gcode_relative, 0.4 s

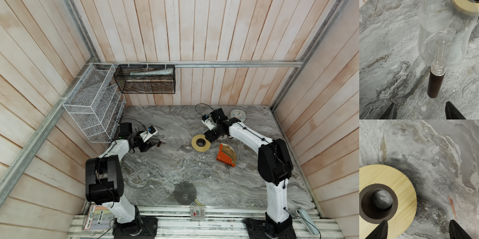R 464 -81 82, 37 22 -90, 61 -79 6, 68. L 411 268 103, 50 -55 -67, -82 -55 -15, 54. Camera -65 73 892, 62 4 -78, 2 -100 -3

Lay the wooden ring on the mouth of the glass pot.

T1 G91 G1 X0.3 Y1.1 Z-4.2 A0.1 B0.8 C0.6 S66.5
T2 G91 G1 X0.2 Y1.0 Z-0.6 A0.3 B0.5 C-0.8 S53.7
